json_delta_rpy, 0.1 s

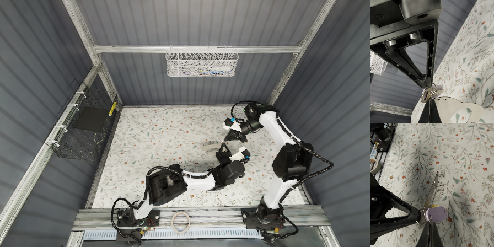R 328 -146 199, -12 74 -66, 99 3 -15, 2. L 297 -128 183, 99 -7 -10, -12 -44 -89, 2. Camera -104 78 900, 61 -1 -79, -2 -100 0

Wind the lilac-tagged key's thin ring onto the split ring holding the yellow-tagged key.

{"right": {"position": {"x": 0.1, "y": -0.3, "z": 0.6}, "rotation": {"roll": 0.5, "pitch": 0.4, "yaw": -0.1}, "grip": 0.06}, "left": {"grip": 0.00}}
